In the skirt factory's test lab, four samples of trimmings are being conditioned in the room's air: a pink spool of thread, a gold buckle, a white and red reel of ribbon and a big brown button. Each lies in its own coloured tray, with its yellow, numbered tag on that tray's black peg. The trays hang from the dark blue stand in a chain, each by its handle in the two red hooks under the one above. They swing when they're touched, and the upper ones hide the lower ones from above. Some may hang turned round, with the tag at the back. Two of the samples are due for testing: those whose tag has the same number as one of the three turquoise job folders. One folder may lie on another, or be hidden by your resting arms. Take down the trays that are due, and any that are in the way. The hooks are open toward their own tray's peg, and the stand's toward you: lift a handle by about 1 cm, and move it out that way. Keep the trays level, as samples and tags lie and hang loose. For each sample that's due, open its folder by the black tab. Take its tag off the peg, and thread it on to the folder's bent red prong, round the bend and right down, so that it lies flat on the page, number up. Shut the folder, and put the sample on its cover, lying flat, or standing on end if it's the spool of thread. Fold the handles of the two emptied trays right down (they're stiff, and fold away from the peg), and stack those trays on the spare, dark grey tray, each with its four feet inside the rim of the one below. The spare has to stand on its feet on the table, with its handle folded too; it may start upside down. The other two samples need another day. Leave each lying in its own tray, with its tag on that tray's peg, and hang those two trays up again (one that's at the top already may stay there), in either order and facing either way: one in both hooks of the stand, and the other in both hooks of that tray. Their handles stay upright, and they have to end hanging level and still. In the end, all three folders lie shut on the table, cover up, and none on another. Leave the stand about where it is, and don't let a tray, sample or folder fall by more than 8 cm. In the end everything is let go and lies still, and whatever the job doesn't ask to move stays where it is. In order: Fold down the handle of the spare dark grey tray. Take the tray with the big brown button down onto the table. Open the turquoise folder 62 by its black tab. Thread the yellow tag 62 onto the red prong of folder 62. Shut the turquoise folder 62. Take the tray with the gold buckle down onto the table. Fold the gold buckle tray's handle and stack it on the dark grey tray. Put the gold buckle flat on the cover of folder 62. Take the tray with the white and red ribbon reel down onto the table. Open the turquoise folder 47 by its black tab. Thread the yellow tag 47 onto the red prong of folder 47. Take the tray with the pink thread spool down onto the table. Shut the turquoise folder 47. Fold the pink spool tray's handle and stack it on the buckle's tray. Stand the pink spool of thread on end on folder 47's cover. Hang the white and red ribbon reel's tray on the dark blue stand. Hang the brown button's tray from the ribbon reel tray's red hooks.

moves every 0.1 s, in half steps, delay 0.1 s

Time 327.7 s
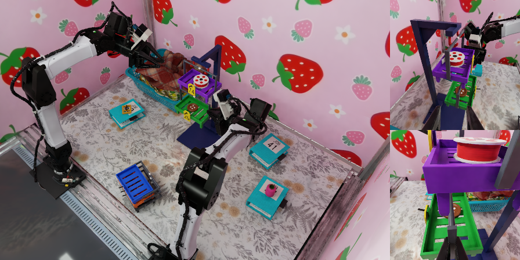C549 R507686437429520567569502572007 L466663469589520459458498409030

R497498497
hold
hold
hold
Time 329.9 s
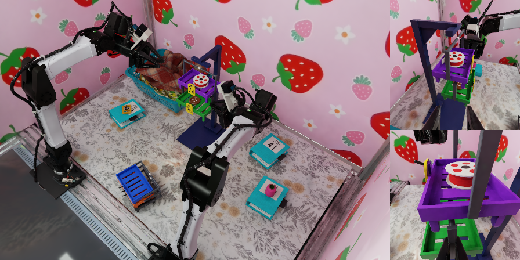C549 R510678439428519567568502573007 L466663469589520459458498409030

hold
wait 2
R505500509500498500493
R509500513
R509500513
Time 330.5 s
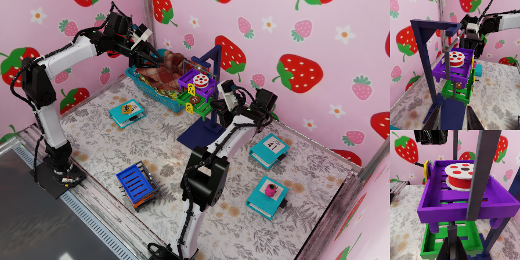C549 R511677440428519567568501573007 L466663469589520459458498409030

R507508507
R507506507
R507506507
R504510504
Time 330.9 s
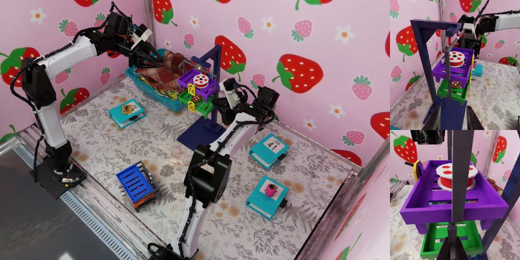C549 R512678442428519566568501574007 L466663469589520459458498409030

R501516501
R500516500
R500516500
R499514501
R500514500
R500514500
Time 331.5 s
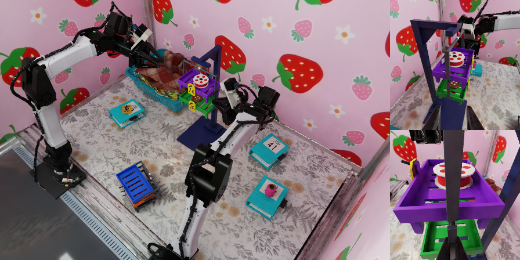C549 R512678442428519566568501574007 L466663469589520459458498409030

R500514500
R500510500
R500506500
hold
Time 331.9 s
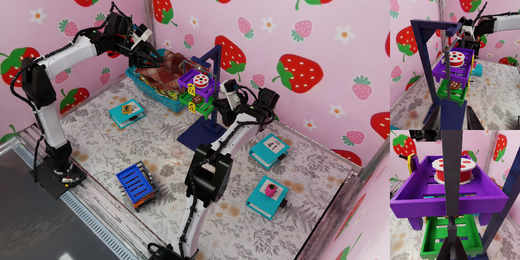C549 R512680442427519566568502574007 L466663469589520459458498409030

hold
hold
hold
R500500500500500500523
R500500500500500500523
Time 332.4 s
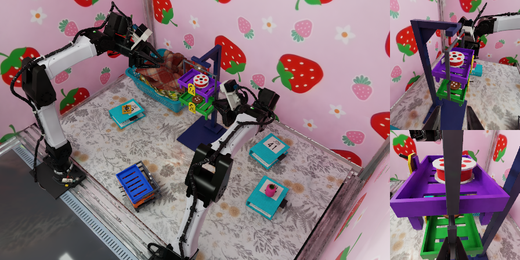C549 R512680442427519566567501574012 L466663469589520459458498409030

R500500500500500500517
hold
R512504492
R521502484
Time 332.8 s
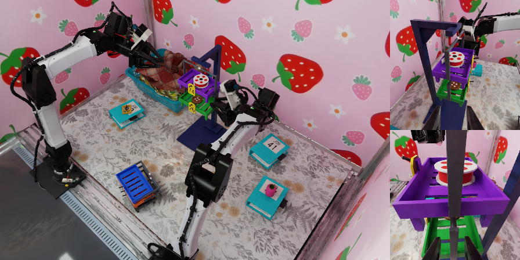C549 R512680442427518566567501574029 L466663469589520459458498409030

R524502479
R518498484
R508496485
R505494488
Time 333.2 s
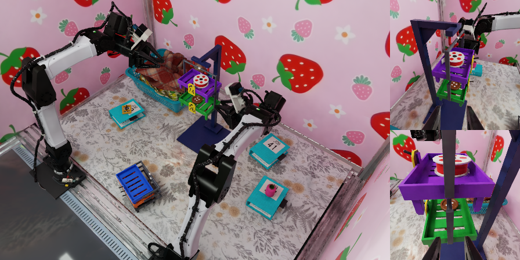C549 R516680440428518567568500573029 L466663469589520459458498409030

R507494486
R511496485
R511498485
R508498485
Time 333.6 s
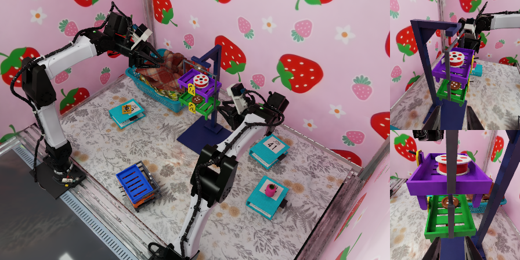C549 R518680438428519567568500574029 L466663469589520459458498409030

R502496490
R499496493
R496496496
R496496498
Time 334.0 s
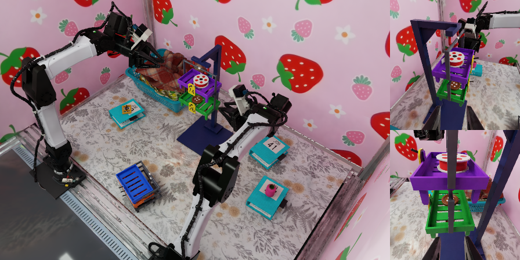C549 R519680437428519566567499574029 L466663469589520459458498409030

R497496500
R497496500
R497496500
hold
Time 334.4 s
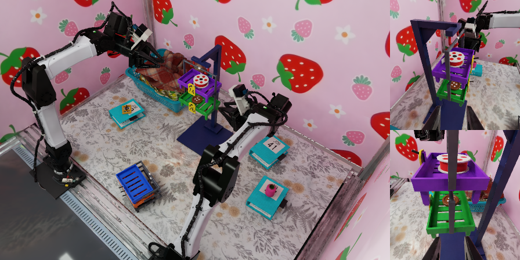C549 R519679437427519566567500574029 L466663469589520459458498409030

hold
hold
hold
hold
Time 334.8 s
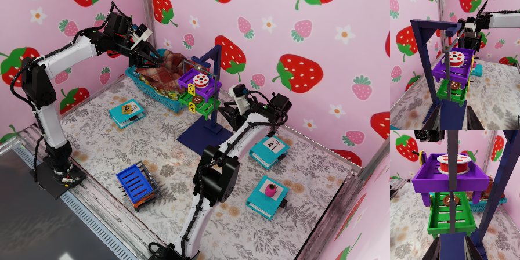C549 R519679436427519566567501574029 L466663469589520459458498409030

hold
hold
hold
hold
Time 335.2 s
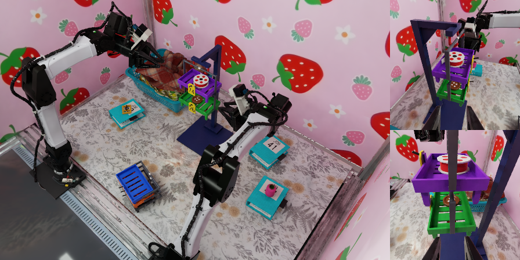C549 R519679436427519566567501574029 L466663469589520459458498409030

hold
hold
hold
hold
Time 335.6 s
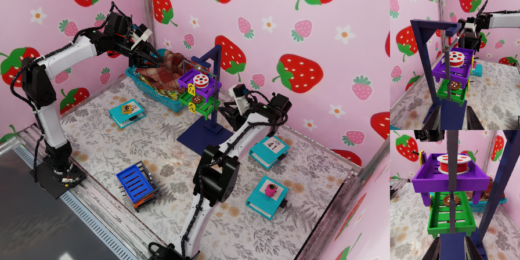C549 R519679436427519566567501574029 L466663469589520459458498409030

hold
